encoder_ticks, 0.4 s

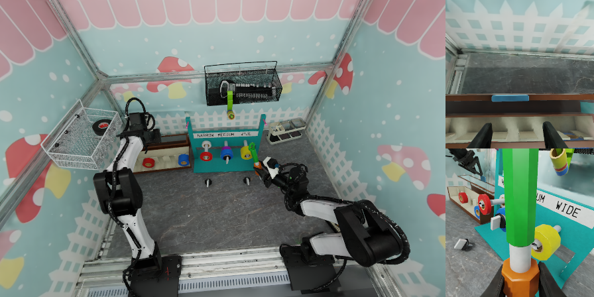R joints 13 78 19 53 -30 -12, 337 -148 186, 75 66 -10, 67 -73 17, 31. L joints 5 116 103 -32 4 2, 554 353 199, 70 2 -71, 5 -100 2, 50. Camera -96 34 852, 64 -3 -77, -7 -100 -1
2195,2932,2264,2649,1712,1906,31,2108,3364,3216,1681,2089,2067,50

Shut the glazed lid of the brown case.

2116,3169,2283,2986,1838,2072,0,2112,3376,3236,1709,2077,2078,50
